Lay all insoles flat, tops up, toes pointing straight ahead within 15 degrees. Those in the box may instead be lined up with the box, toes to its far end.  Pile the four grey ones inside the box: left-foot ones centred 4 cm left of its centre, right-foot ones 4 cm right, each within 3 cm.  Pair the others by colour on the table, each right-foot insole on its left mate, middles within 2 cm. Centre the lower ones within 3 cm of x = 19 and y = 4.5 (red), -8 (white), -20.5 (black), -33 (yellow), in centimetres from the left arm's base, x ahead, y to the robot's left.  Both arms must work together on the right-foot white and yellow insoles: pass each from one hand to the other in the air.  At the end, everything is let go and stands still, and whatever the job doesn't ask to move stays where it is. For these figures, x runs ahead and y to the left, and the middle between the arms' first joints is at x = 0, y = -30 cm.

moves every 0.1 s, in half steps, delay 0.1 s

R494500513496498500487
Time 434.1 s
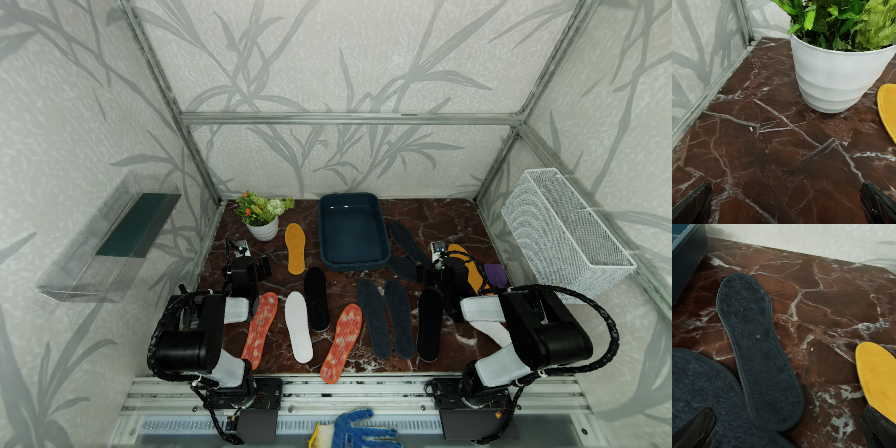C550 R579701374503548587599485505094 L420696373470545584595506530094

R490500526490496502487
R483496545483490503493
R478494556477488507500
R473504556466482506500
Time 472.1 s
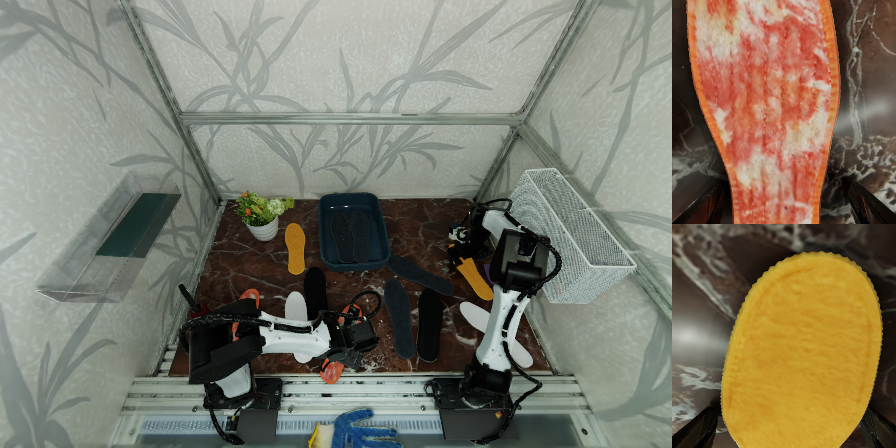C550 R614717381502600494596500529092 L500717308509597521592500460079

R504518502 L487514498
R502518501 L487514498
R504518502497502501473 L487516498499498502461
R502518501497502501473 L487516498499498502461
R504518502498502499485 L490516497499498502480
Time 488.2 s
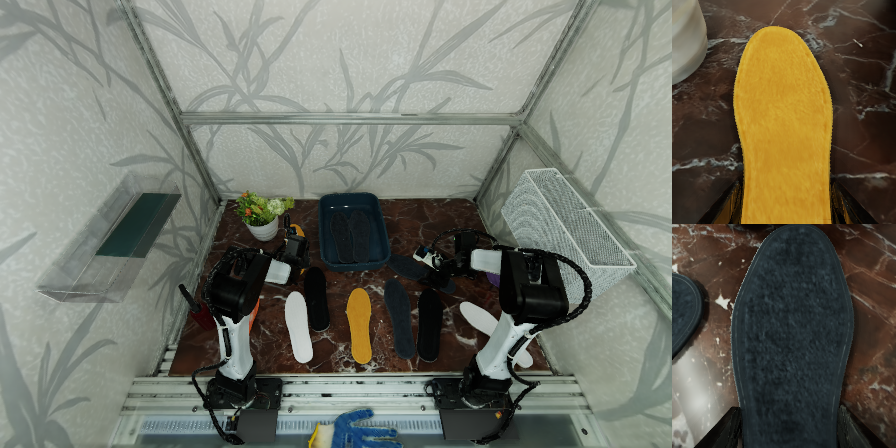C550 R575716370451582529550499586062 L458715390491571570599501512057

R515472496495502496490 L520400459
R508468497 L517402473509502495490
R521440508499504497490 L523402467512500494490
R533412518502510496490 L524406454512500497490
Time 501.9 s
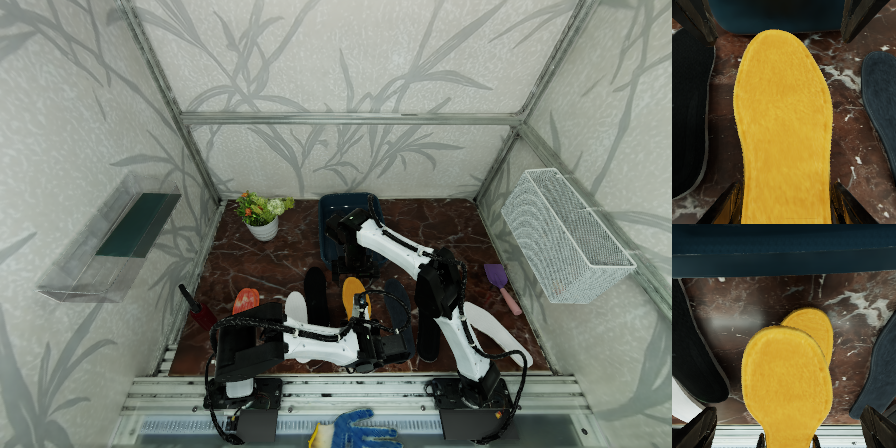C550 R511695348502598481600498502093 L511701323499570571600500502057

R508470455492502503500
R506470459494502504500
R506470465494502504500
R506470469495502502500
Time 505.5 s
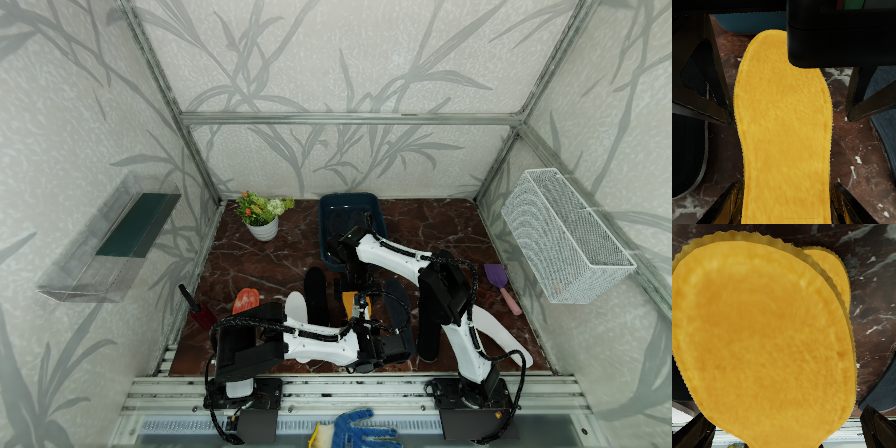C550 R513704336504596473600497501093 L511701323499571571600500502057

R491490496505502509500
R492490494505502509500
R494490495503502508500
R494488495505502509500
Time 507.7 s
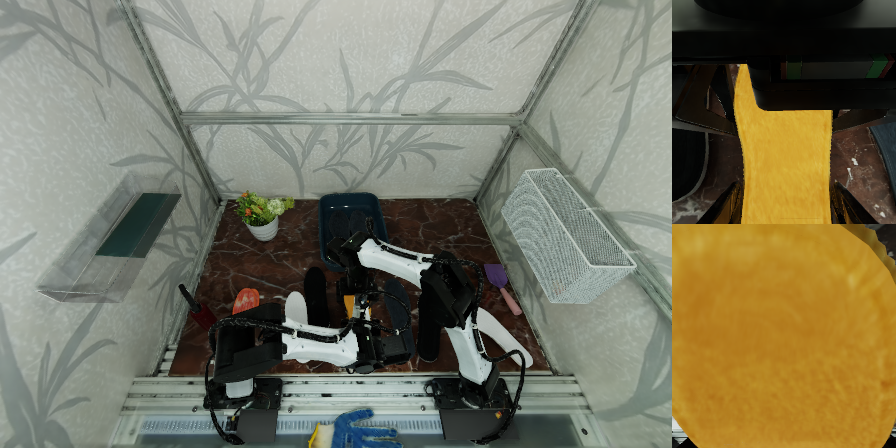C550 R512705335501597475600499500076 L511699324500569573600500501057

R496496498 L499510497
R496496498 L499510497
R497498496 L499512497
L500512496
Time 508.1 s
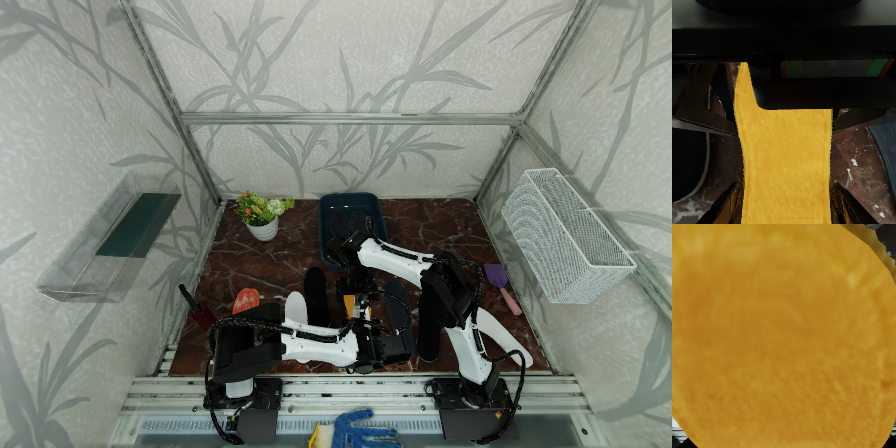C550 R512704335501597475600499500076 L511699324500568573600500501057

L500512496494498499490
L500512496494498499490
L500512496494498499490
L500512496494498499490
L500512496494498499520
L500512496494498499520
L502512496496500500515
R501514512506502496490 L503504504
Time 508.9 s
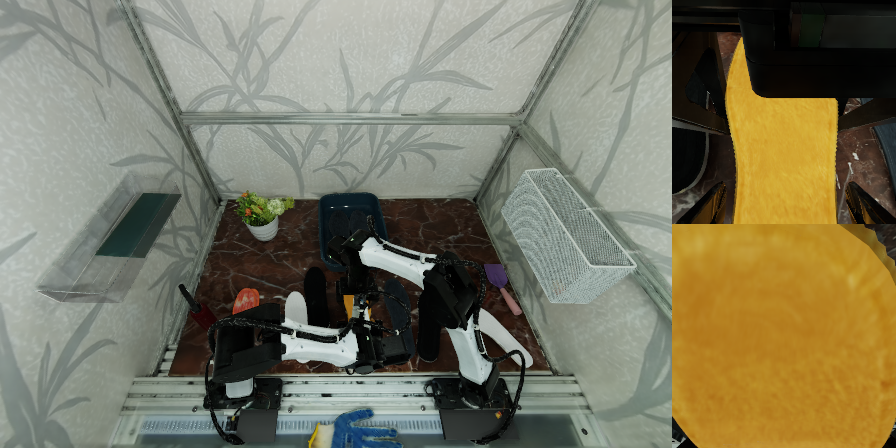C550 R511700333496596471600504500076 L511701322500572569600499501076

R507532517507500490490 L501492498
R509536518507500490490 L501480489
R508536515507500490490 L500462473
R507534512504500491490 L499446460
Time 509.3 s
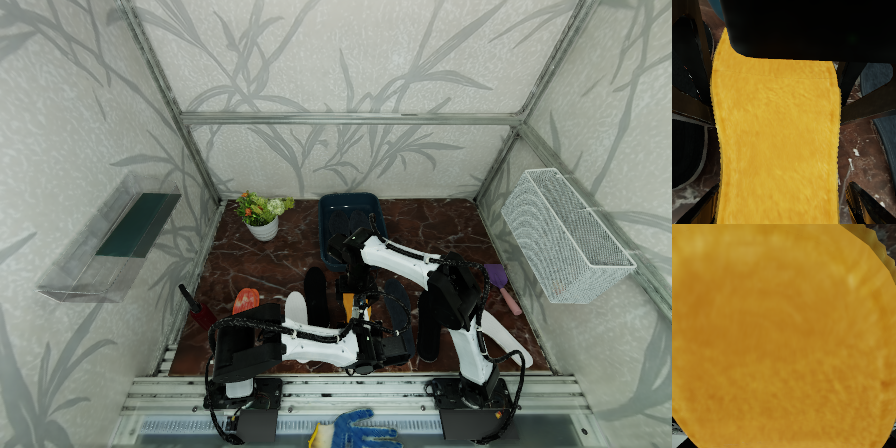C550 R511700334496596474600505501076 L511701321499572569600499502076

R508528506502500492490 L485452471502498501500
R506516501 L462468491499494502500
R504504500 L431484505491490500500
L412498509482486500500
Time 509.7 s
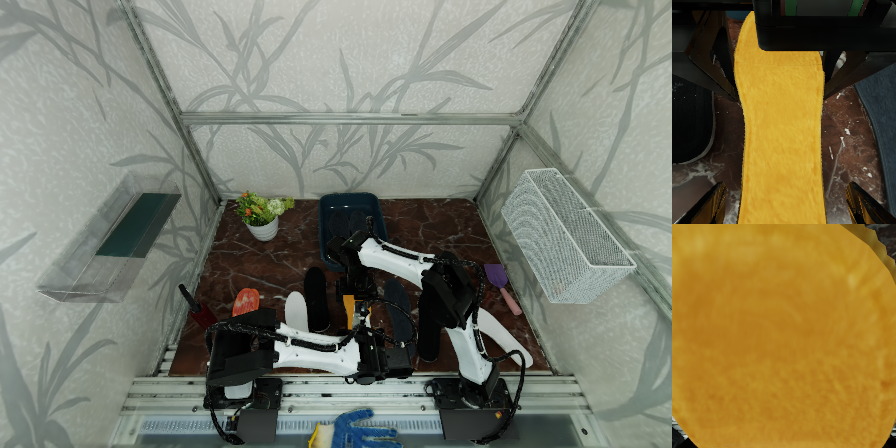C550 R512704335499597475600501501076 L509697316499574567600499502076

L426500507484490501500
L431504500479490499500
L429510495472490498500
L431510496474490499500
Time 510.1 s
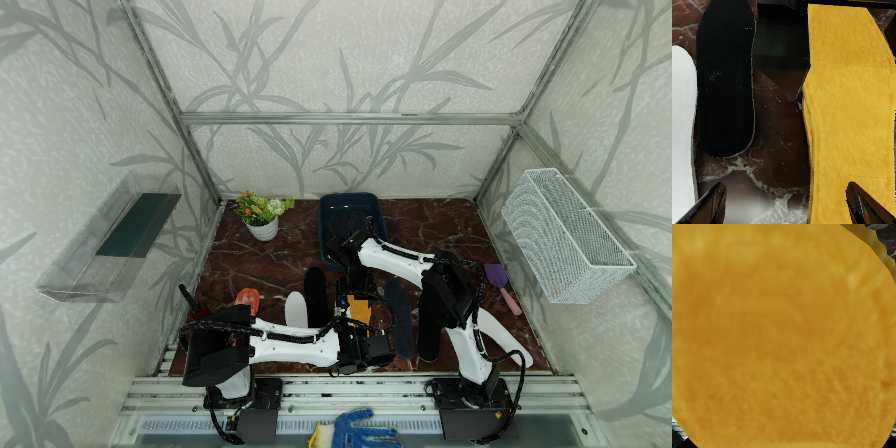C550 R511704335499597475600501501076 L497699317495582558599498511076

R506496492497502501490 L426514491470488499500
R509492486496502500490 L420520486465490499500
R509490486 L431516487471494501500
R509488486495502502490 L434514486470494499500
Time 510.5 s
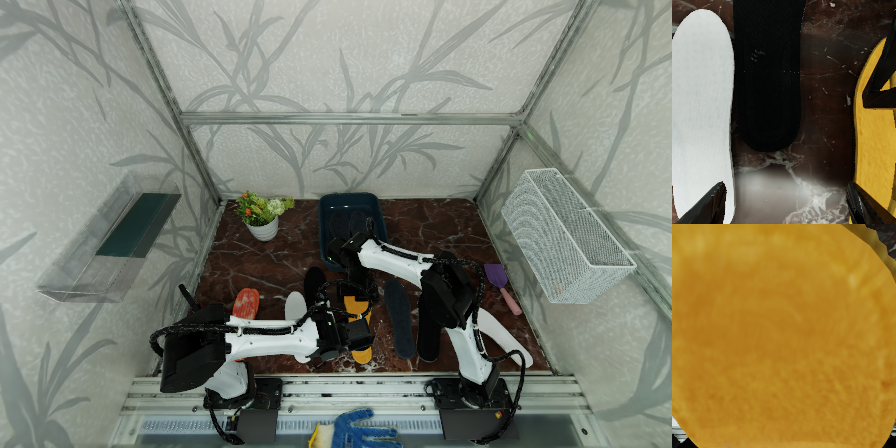C550 R513705334501596473600499500076 L484703316492591541598498522076

R511488481492504503490 L442514483470496497500
R511488481494504504490 L444516487475496497500
R506488487493504505490 L451514486479500499500
R500484496496502509490 L462512486483504499500
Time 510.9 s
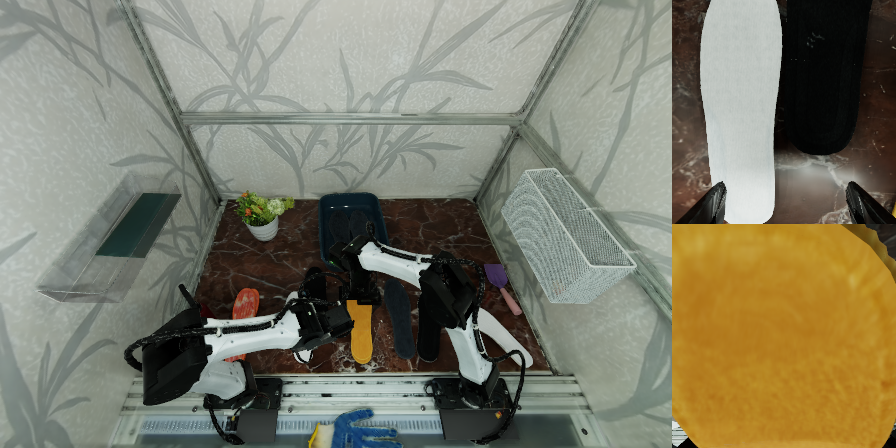C550 R515707331503595469600497500076 L476706315493595530596499527076

R496484498496502509490 L463512489487502498500
R498488499496502509490 L467508491490502497500
R498488499497502507490 L478504494494504499500
R499492502497500507490 L484504497496504498500
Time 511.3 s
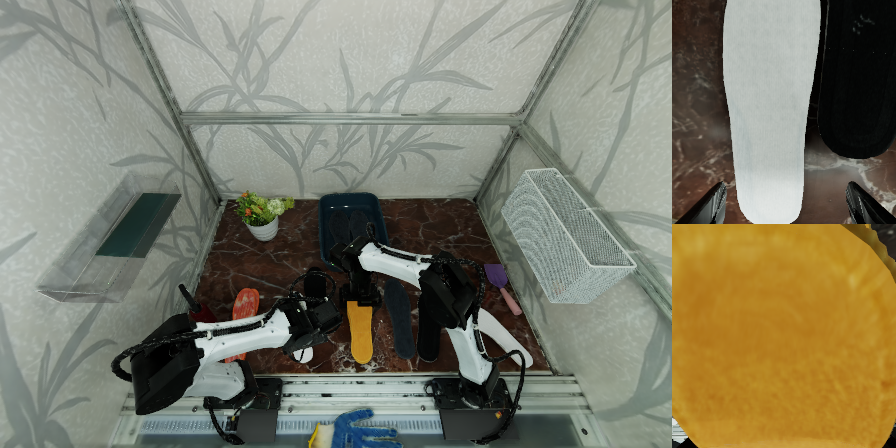C550 R515707330502594467600497499076 L471708313493597523596500529076

R498492504498500508490 L485506499496506498500
R500494504499500506490 L484508501
R500496504499500506490 L488506503499504497500
R499496506499500506490 L491506505
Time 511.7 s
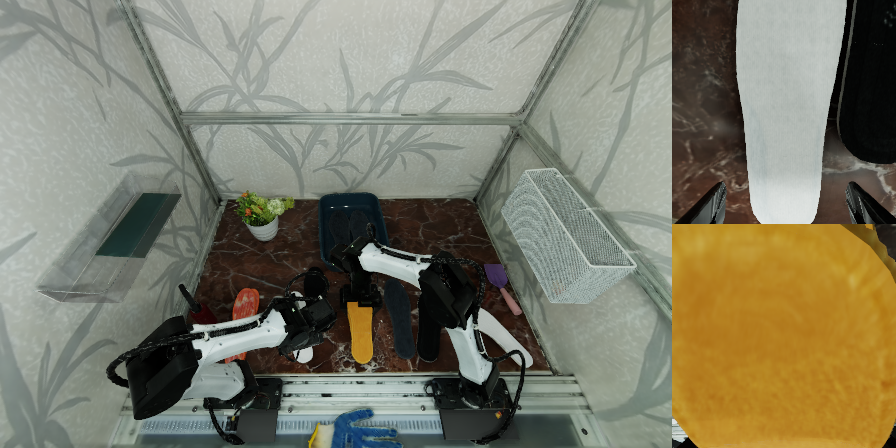C550 R515708329502594467600497499076 L468710312493598519595501530076

R499496506499500506490 L495502506
R497494505499500506490 L497498505
R497494505499500506490 L501494507
R497494505499500506490 L501494507
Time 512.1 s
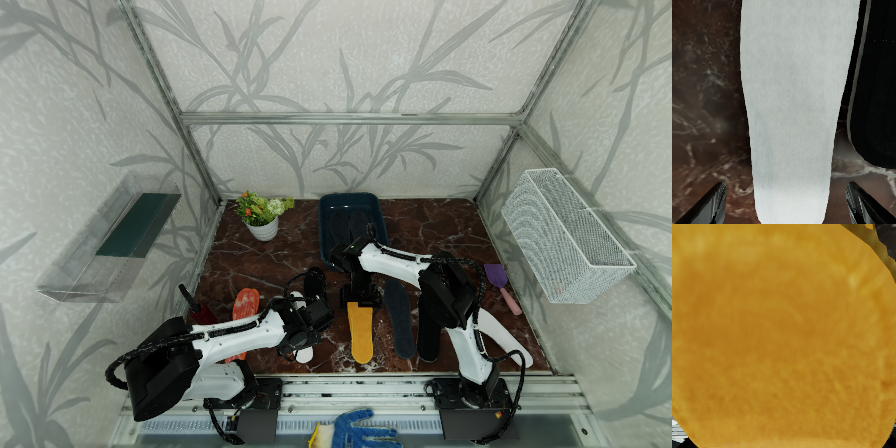C550 R515708330502594467600498499076 L468711312494598519596501529076

R497494505499500506490 L499494506
R498494504499500506490 L499494506
R498494504 L498496504
R499494502 L498498504
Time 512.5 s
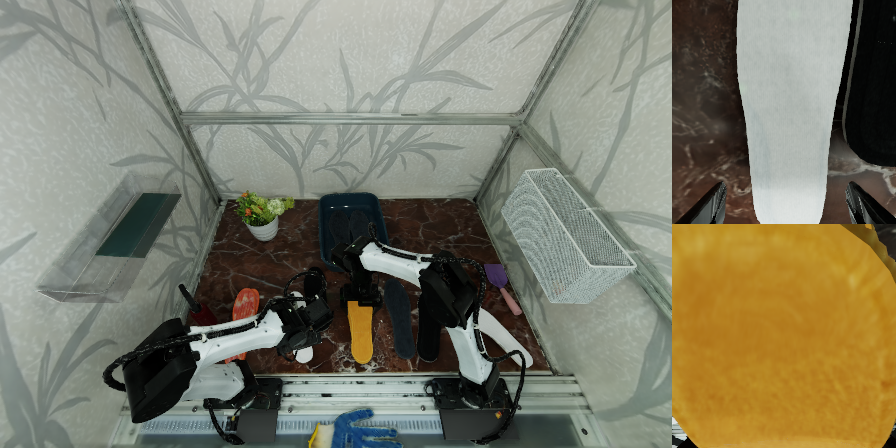C550 R515708330500594466600499499076 L468710313495598519596499528076

R497494501 L498500504
R499494502 L498498504
R499494502 L498498504
R500494500 L498498504
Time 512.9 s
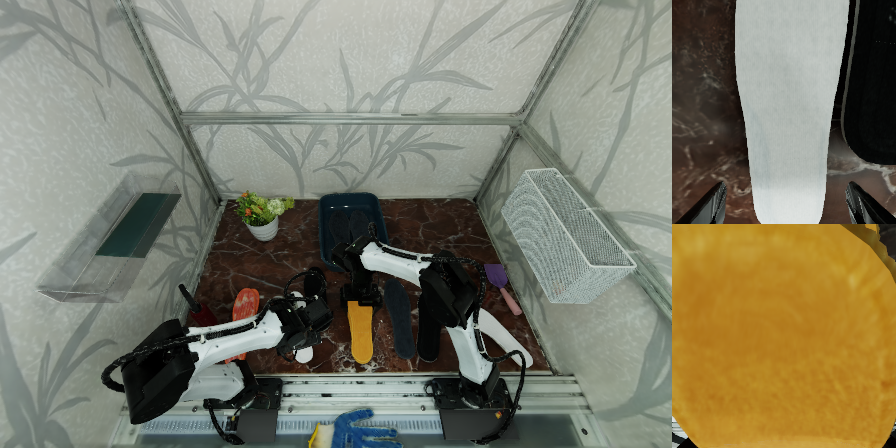C550 R515708330500594466600500499076 L468710313495598520596499528076

R499494502
R500496500
hold
hold
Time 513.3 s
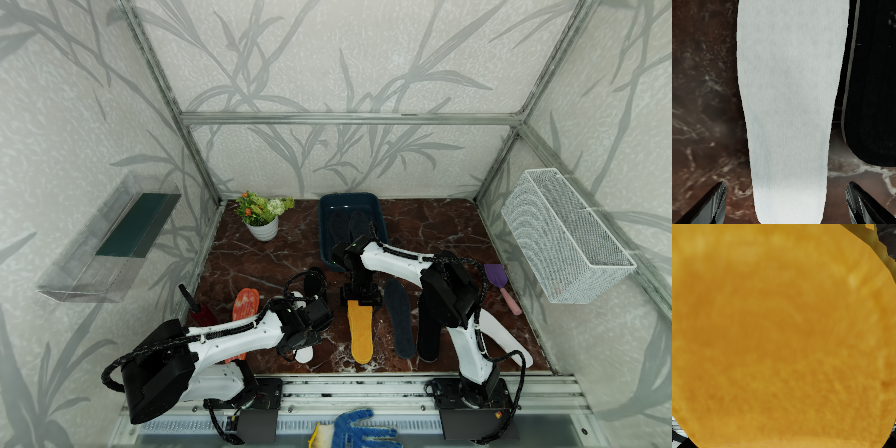C550 R515707330499594466600501499076 L468710313495598520596500528076

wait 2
L501516498
L502530496498498499500
L503538495
L503538495
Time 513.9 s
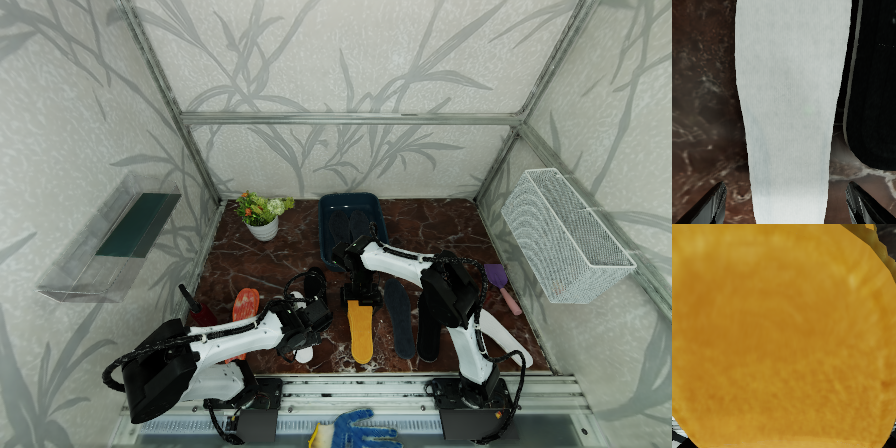C550 R515707330499594466600501499076 L467713313494598520596500528076

R500516500498498499490 L506528496
R502530501 L507520499
R503538499 L505516498
R503544499496496498490 L504512497
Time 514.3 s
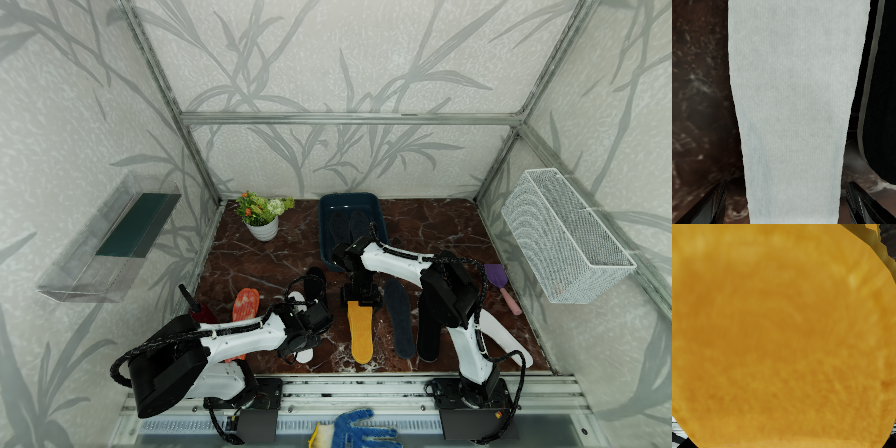C550 R515709330499594466600501499076 L468716313495598521596499528076

R499538502 L504510502497498501491
R499532502 L502510505497498501491
R503532499495498496490 L499508515497498501494
R504530497494498495490 L499504526
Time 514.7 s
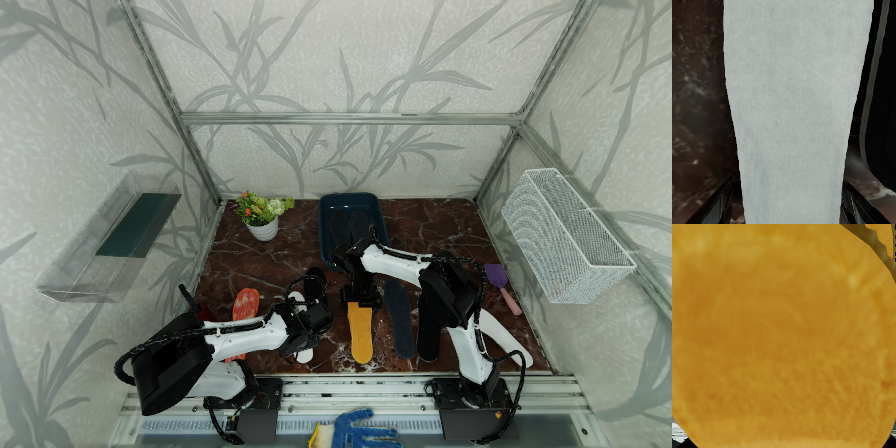C550 R515710330498594467600502500076 L467717314494598520596500530067

R504530495494498495516 L500504529
R504528495494498495516 L504504529
R504510495494500495513 L508506520
R504492497495500496500 L510510511
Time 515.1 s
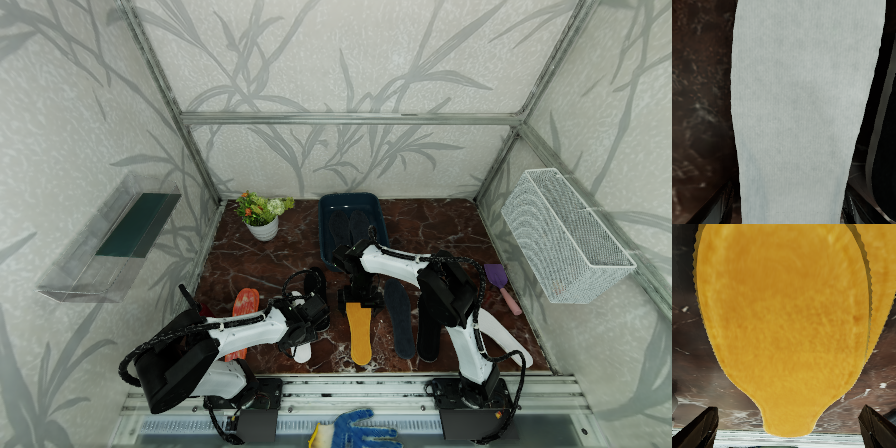C550 R515712330499594466600501501091 L465717318493598520595501531067

R513468491505500498500 L511512505
R522450486514500498500 L508514502
R532440480525498499500 L508514502
R532432484535498501500 L508514502
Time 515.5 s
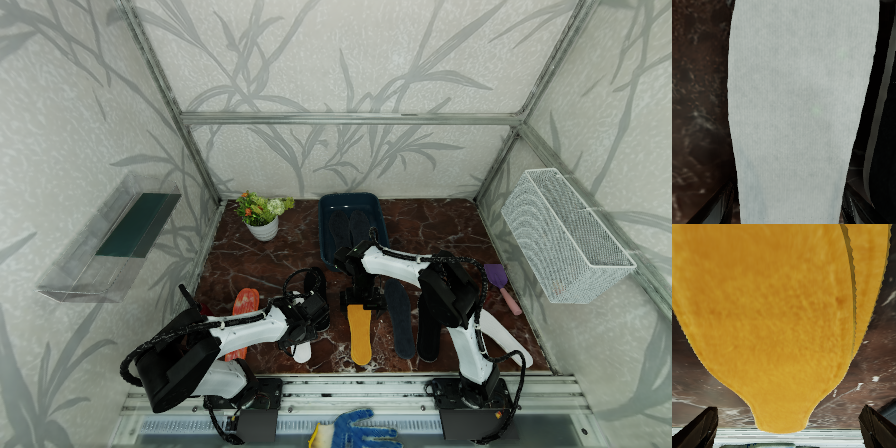C550 R519709328500594467600500501091 L465717318493598520596501529066

R529438490542500500500 L508514502
R528450493544500501500 L508514502
R533462500547502500494 L508516502498502499477
R535470506547502500494 L508516502498502499477
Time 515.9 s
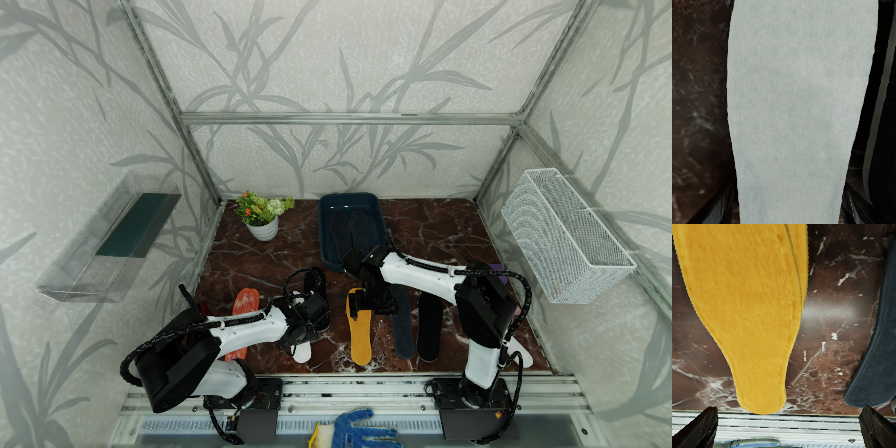C550 R526700323500599486600501503088 L466717318493598520596501529058

R537478511548502501500 L507516499498500499486
R538482514548504501500 L507516499498500499486
R539492516550504502500 L507500499498500499486
R540494519549504504500 L505484498
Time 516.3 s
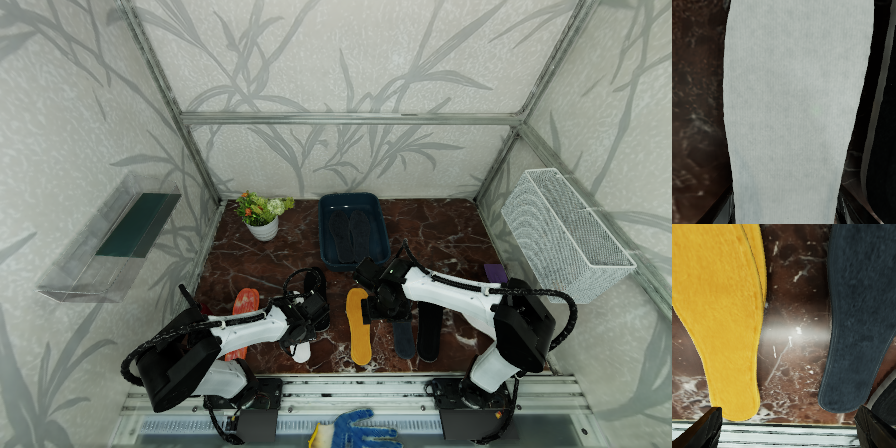C550 R533700321501600502600499504086 L466717318493598521596501529058

R538502523551506504500 L499456502496510498490
R537506524551506504500 L495428506497518496490
R518500527542506505500 L496438505497516496490
R513502528539506506500 L476450491494526499490
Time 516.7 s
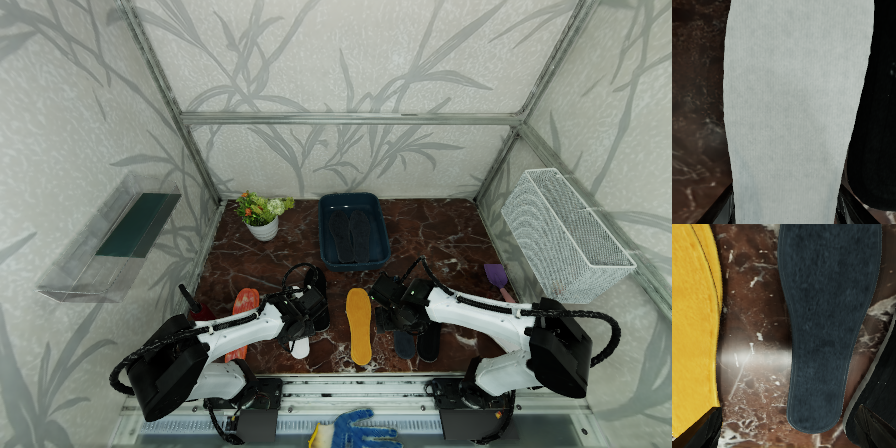C550 R542703320502598519600497504086 L466709322497597524597497525058

R509504533539506507500 L458468477488532503490
R512506526535506506500 L456474477488530503490
R509504527532506507500 L462492477490530502490
R501500529530506508500 L470512475489528504490
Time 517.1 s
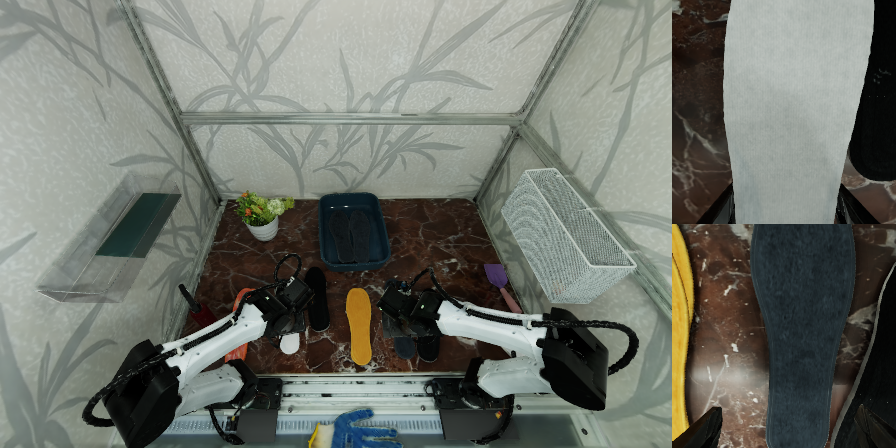C550 R546707321502595531600497503086 L458704321498597524599499514058

R500500529528506507500 L472522475492526503490
R499498526525504508500 L479522479493522501490
R494494526523504507500 L489514486495518497490
R493492523521504508500 L497514492495514496490
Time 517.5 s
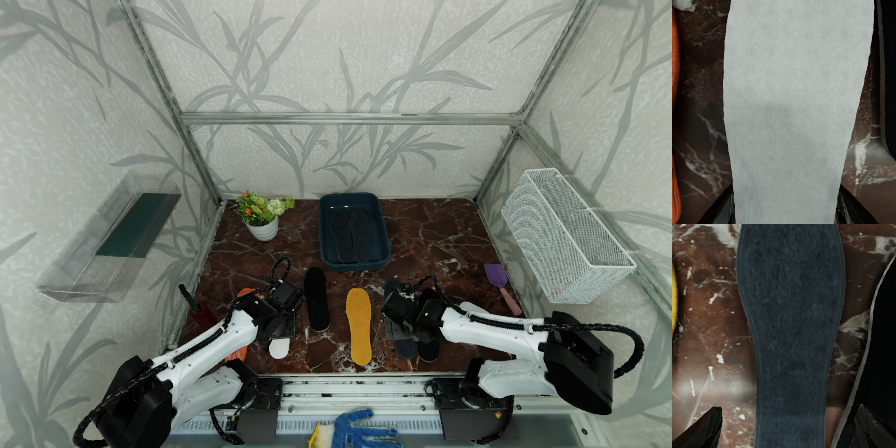C550 R548710322502593536600498502086 L453706319497597522600502506058

R493492523519504507500 L501516494497512496490
R494494522519502507500 L501520494497510496490
R497494521518502504500 L502518496498510495490
R496492522518502504500 L504514500499508493490
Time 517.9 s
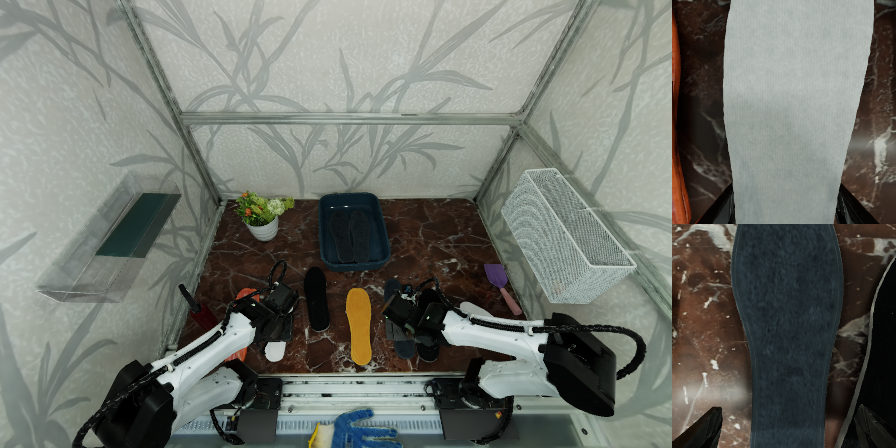C550 R549711322501592538600498502086 L451709317496598520600504503058

R494488522515502505500 L508508502500506491490
R492486521515502505500 L513506502500506491490
R491486518513502504500 L513504500502504492490
R491486518513502504500 L513504500499504493490
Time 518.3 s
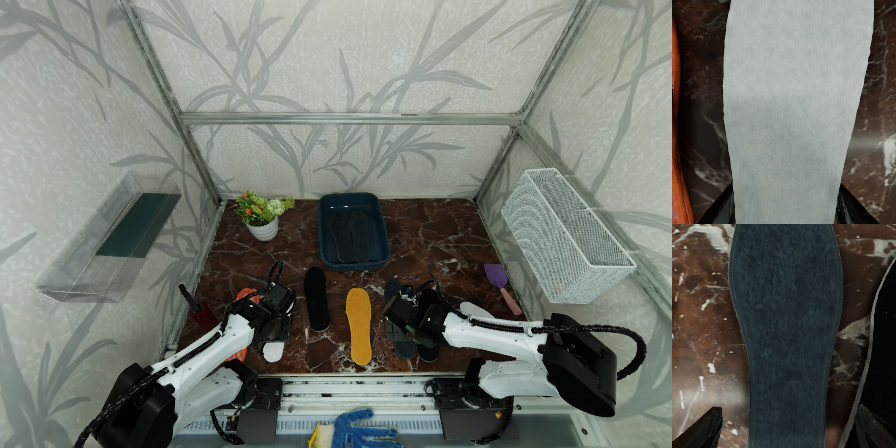C550 R548711323500592540600499501086 L451709318497598521600503502058

R494486517513502502500 L513502500499504493490
R496488513510502503500 L513502500499504493490
R496490509508502502500 L512502499
R496494505 L507502499
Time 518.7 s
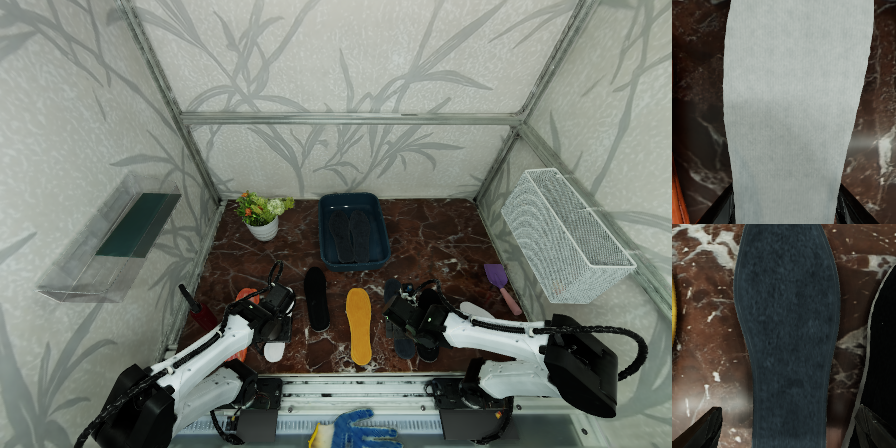C550 R548710325500590544600500501086 L452709318499598521600501501058

L504502497
hold
hold
hold
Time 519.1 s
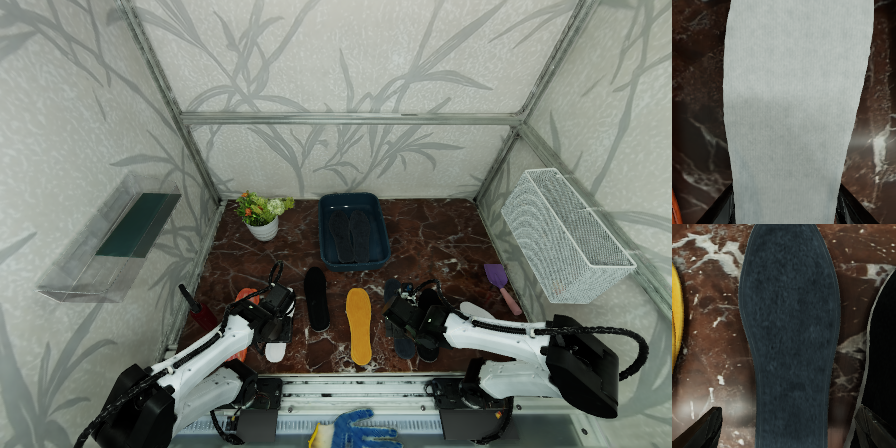C550 R548710325500589545600500501086 L452710317500598520600500500058

hold
R500516500497500501491
R500532500500500500491
R501540498498500499495
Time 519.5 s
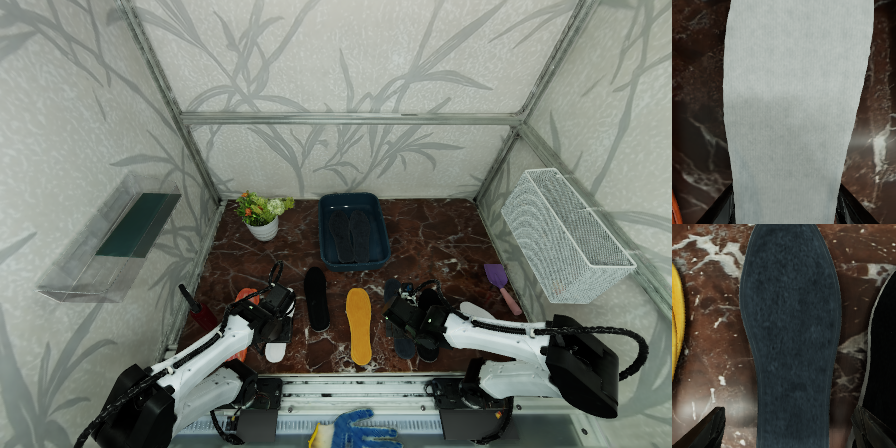C550 R547711325499589546600501500077 L452710317500598521600500500058

R502538501
R496524505
R495516506
R498516504
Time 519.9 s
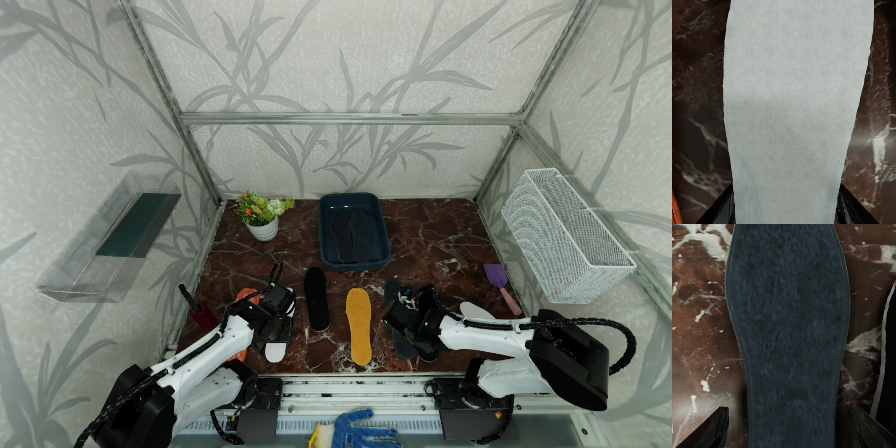C550 R548715325500589545600500501077 L452710317500598521600500500058

R499516502
R502518501
R502518501
R503516499
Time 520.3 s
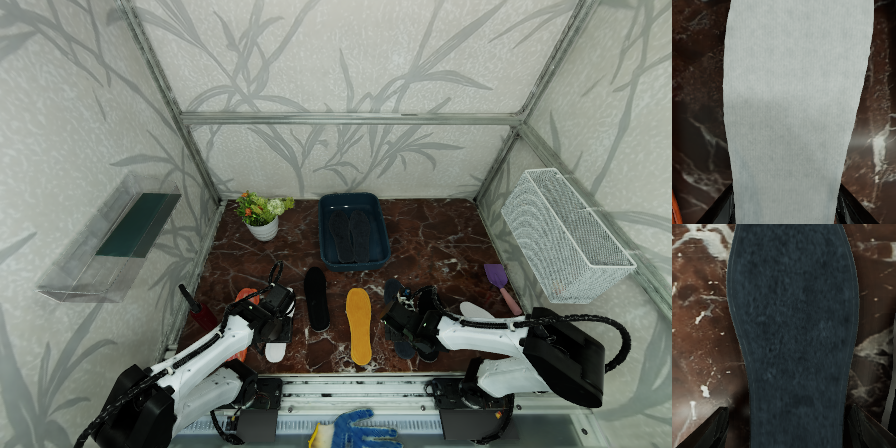C550 R547717325499589546600501501077 L452710317500598521600500500058

R504516497
R506516496
R505516494
R506516492
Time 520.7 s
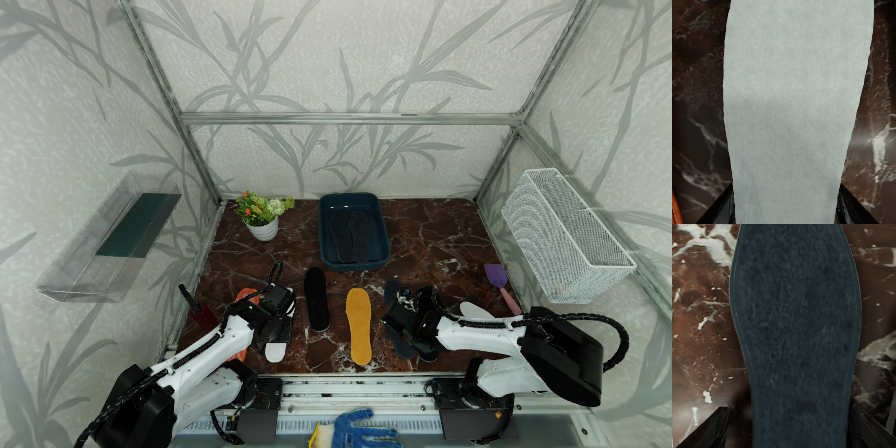C550 R547717326499588547600501500077 L452710317500598521600500500058

R506516492495500497500
R506518492495500497467
R507518490493500497467
R503516488491498500483
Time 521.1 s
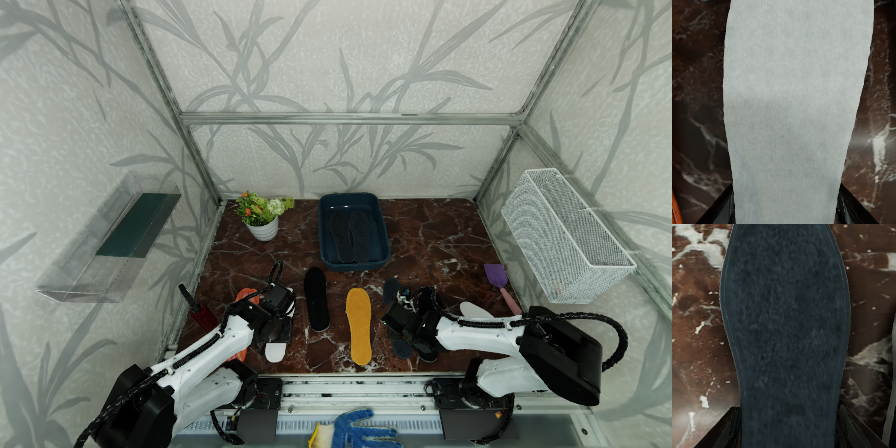C550 R547717327500587549600500500061 L452710317500598521600500500058

R503516488491498500484
R503500488491498500484 L500516500501496503490
R502484487491498500484 L501532498501494503490
R514456489491498500490 L502538501501492503490
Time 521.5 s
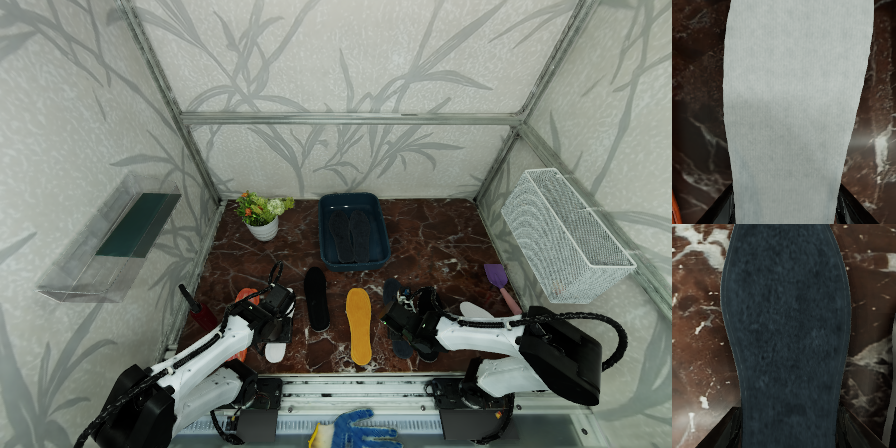C550 R547717327500588548600500500061 L452712316499598520600501501058

R523430493491498500490 L504532506504492502490
R520430501 L507516514507494499490
R521424508 L508508515508496497490
R527426508496496494490 L507504512505496498490
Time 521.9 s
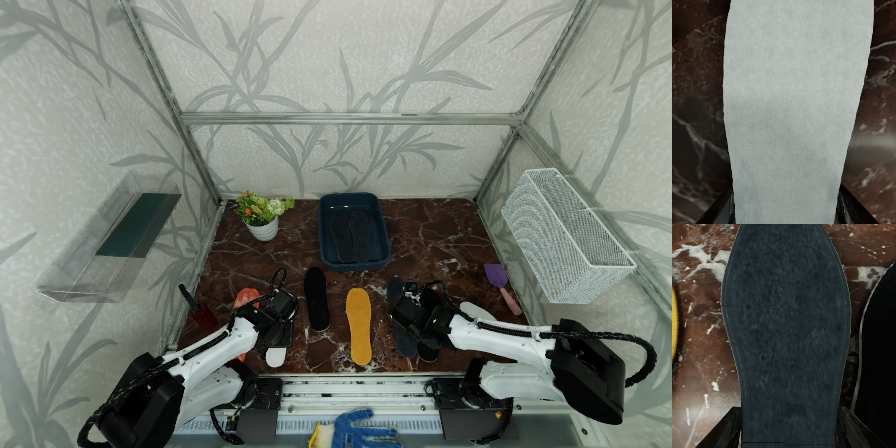C550 R550708326498589546600503499061 L452716316498598520600502502058

R532412513496496494490 L505504509
R522430510 L504504506
R518432518497496496490 L502504505
R517432524496496494490 L502504505
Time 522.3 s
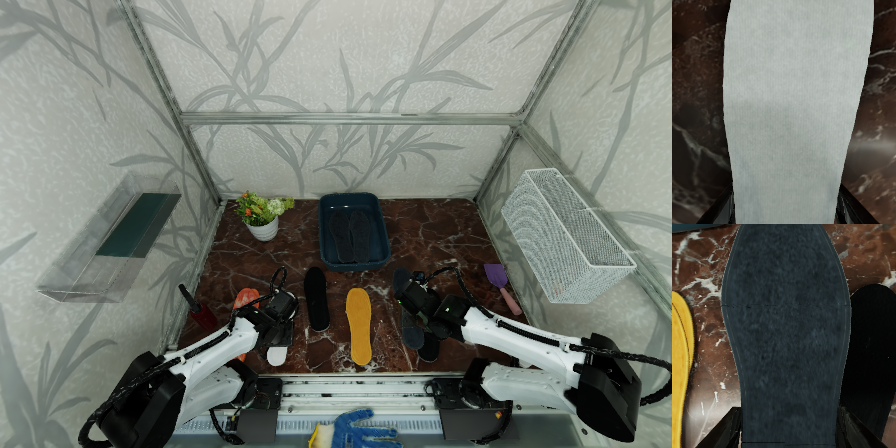C550 R553698329500589546600501497061 L452716317498598521600501503058

R515416538 L502502505
R502418556 L503502504503498499516
R495432562497496496490 L501500503503500499516
R490444566497496496490 L501502503500500500513
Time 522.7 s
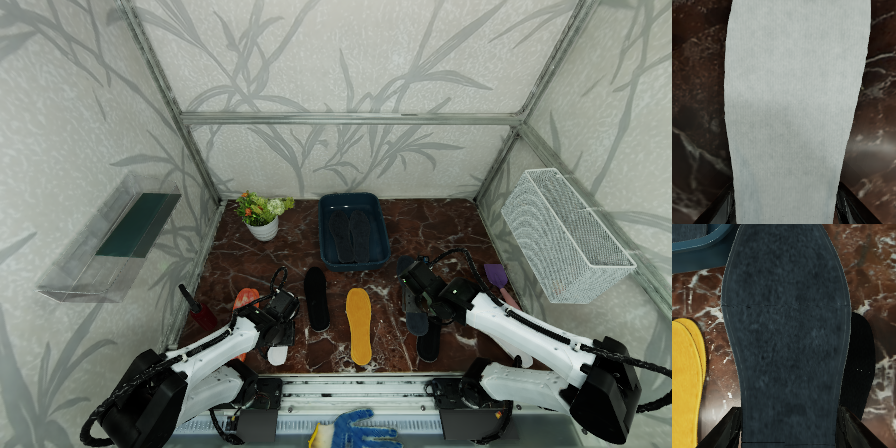C550 R554686339502589546600500495061 L452717317498598521600501504072

R481452573499494497490 L499490502
R476456577501496498490 L499478502
R471460584 L500468500
R480468557 L503468504
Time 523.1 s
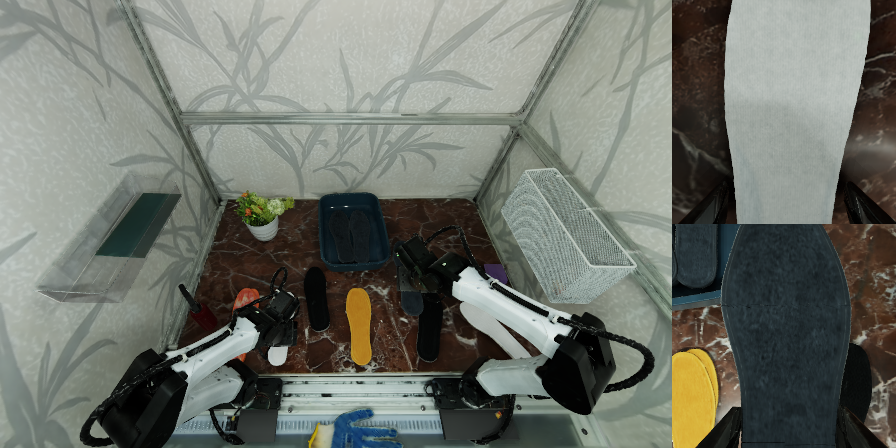C550 R551682350504589545600498494061 L452716317498598521600501504073

R479470559 L505464507
R476470564502496501490 L505464509
R468468585 L507456514
R477472562 L504466511
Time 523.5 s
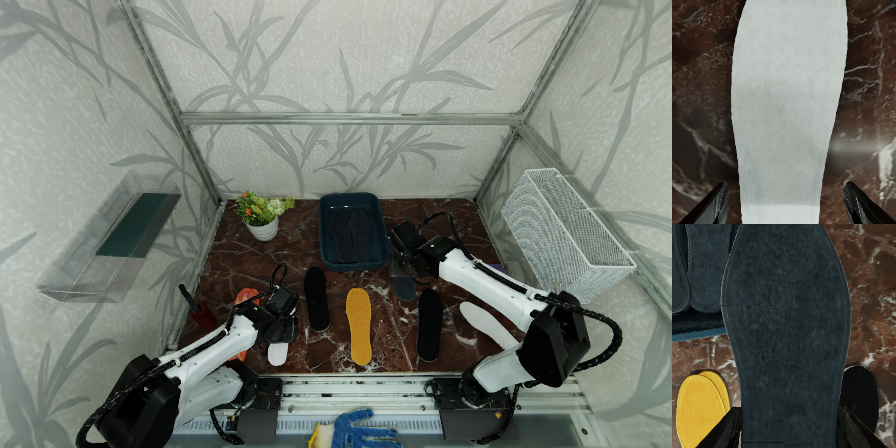C550 R547680360504590544600498494061 L453711319499597523600500504073

R478476560503498499490 L510466511
R474478563 L514464513497500501500
R467478584 L523454522
R467482588 L533460529498496499518
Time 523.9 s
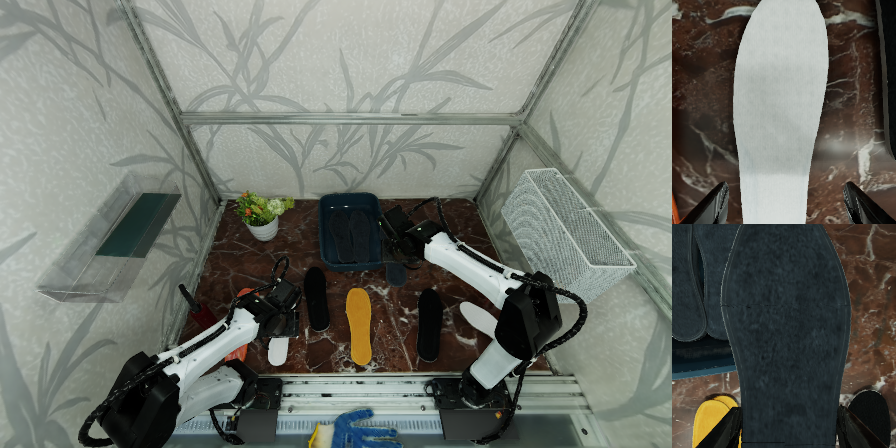C550 R541680370505589545600498494061 L455706322499597523600500504073

R470484586 L539470530497494501518
R468486585503498499490 L539480530497492501509
R466492581 L538486532498490499500
R465498578502496496490 L539490539498490499500
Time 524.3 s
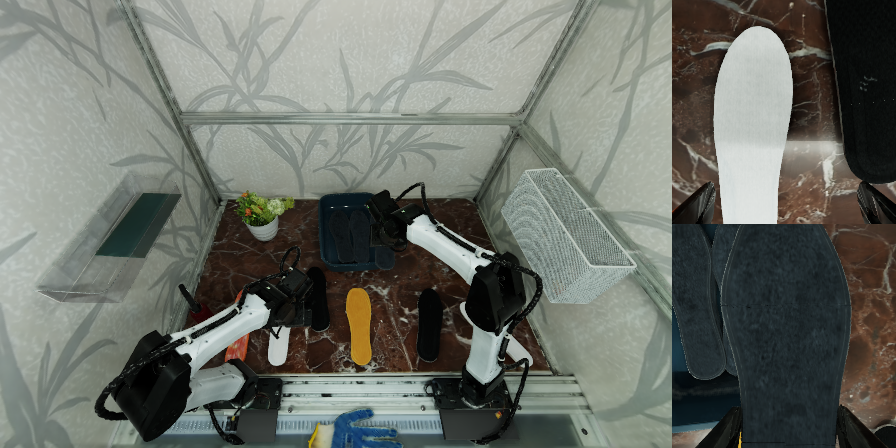C550 R535680384505589546600498493061 L462703327498598521600501506090

R467502578 L542494542501490498500
R469514574 L543498545501490498500
R472526568 L545500546504490497500
R474534563 L545500550504488497500
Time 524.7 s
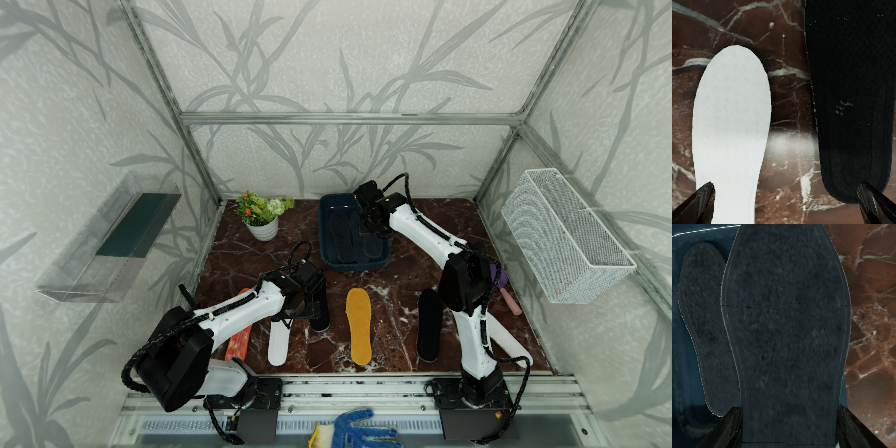C550 R526685397505589546600498494061 L468705333496598519599502511090

R478548551 L545504550504490495500
R480554541 L541506548504492495500
R485552531 L537508542504496497500
R484540528 L534508536
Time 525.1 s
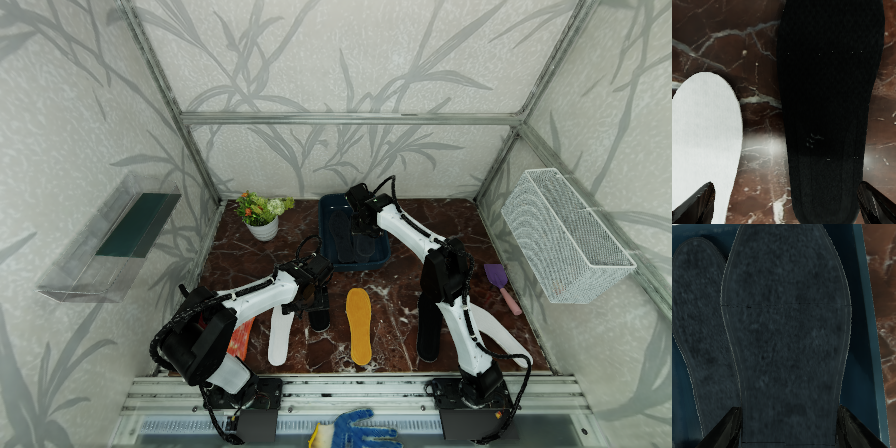C550 R524695401507590542600495494061 L473707338496598519599502515090

R484526528509498500490 L529506532
R488516525510498503490 L523504526
R495520520509498500490 L518502522
R496524513 L516500519
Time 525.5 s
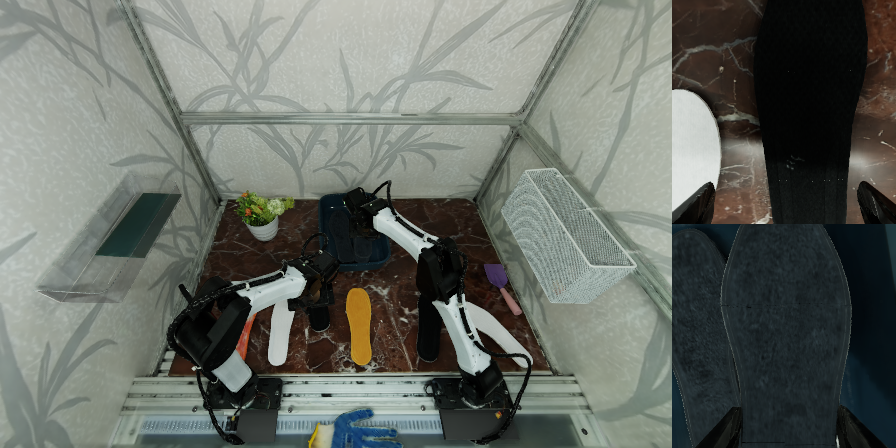C550 R522700404506589544600496494061 L476709342496598520599501515090

R497520512 L515500516
R496514513 L515502516
R497516512 L513502515
R496518509 L513502515
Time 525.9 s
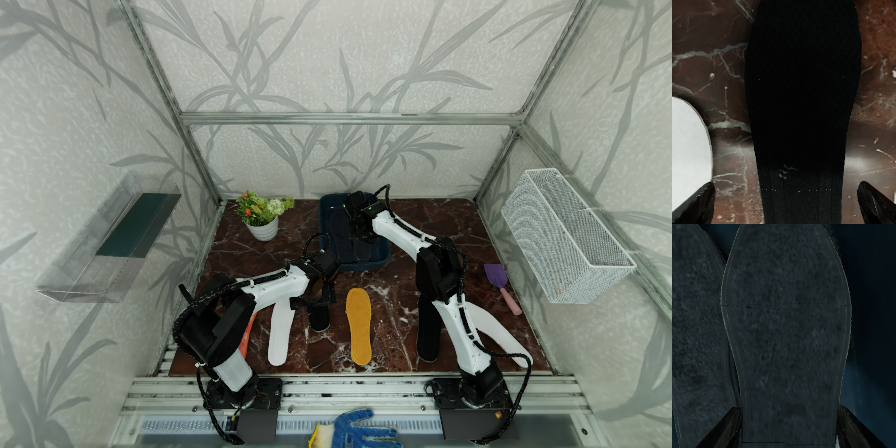C550 R522704404506589545600496494061 L477710343496598520599501515090

R496516509 L513502515501498498500
R496510509 L512500512
R497508507 L510498511
R497504507 L507494508
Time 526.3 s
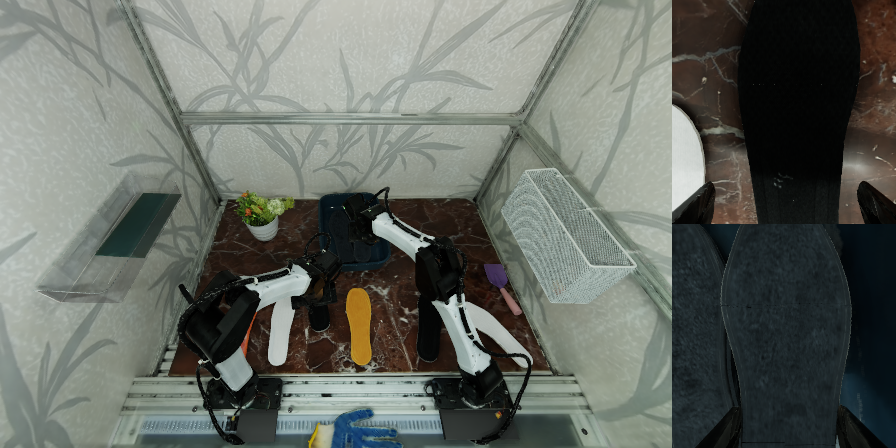C550 R522705404506589545600497494061 L478711344496598520599501516090

R497504507 L507494508
R497504505 L507494508
R497504505 L507494508
R497502505 L506496505
